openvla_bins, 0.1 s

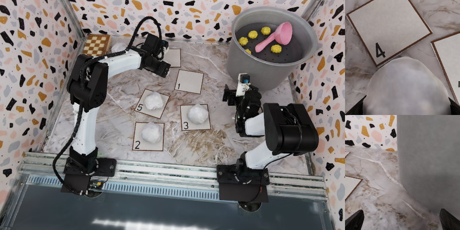R 285 -126 894, 3 -73 68, 100 -3 -8, 92. L -59 -226 983, 26 -5 96, 87 45 -21, 79. Camera 844, 0 -46 -89

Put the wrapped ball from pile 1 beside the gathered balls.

128 128 128 128 128 128 255 117 127 128 127 125 125 213
